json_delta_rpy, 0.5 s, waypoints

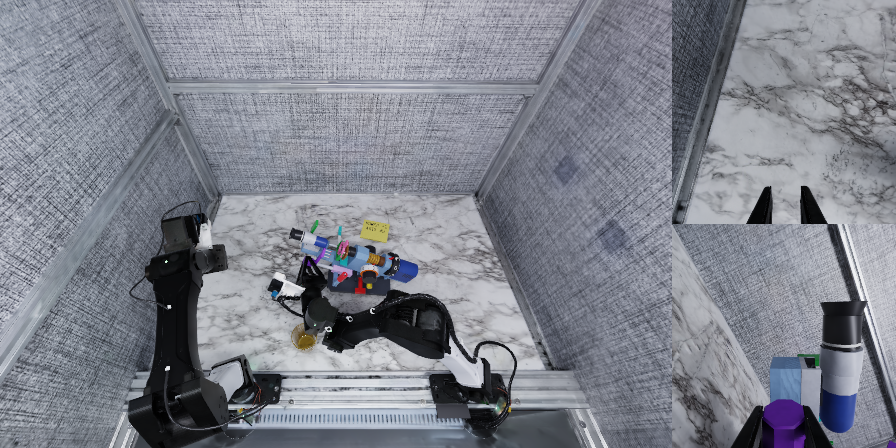R 294 139 178, 98 17 11, -3 -41 91, 24. L 278 386 229, 59 12 -80, 20 -98 0, 19. Camera -132 55 878, 63 0 -78, 0 -100 0

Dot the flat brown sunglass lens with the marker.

{"right": {"position": {"x": 0.8, "y": -8.2, "z": -3.8}, "rotation": {"roll": -0.3, "pitch": -0.3, "yaw": -0.5}, "grip": 0.09}, "left": {"position": {"x": -0.1, "y": 0.0, "z": -0.3}}}
